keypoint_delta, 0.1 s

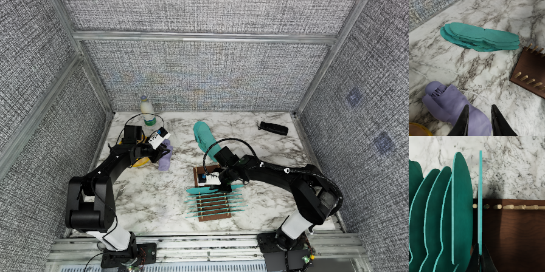R 55 833 354, -50 86 -6, -14 -2 99, 2. L -158 760 507, 62 62 47, 62 -1 -79, 25. Camera 896, 2 79 61, 100 -3 0

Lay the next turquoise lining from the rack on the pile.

R500477504502501500503502491 L500500500503499496498500503
